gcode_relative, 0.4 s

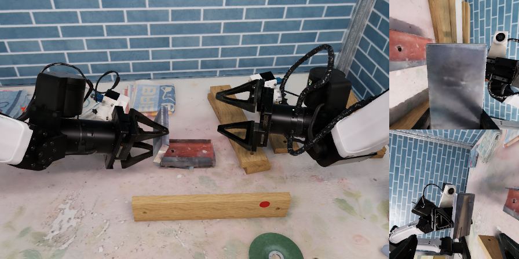R 364 -77 172, 25 97 -6, 18 -11 -98, 94. L 322 48 140, 31 -88 -36, -3 -38 92, 51. Camera -124 1 561, 75 -4 -66, -3 -100 3

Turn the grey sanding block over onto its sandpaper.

T1 G91 G1 X1.7 Y24.1 Z4.7 A2.3 B0.8 C1.6 S93.7
T2 G91 G1 X4.0 Y-8.2 Z6.5 A-5.7 B-1.3 C-1.2 S10.3
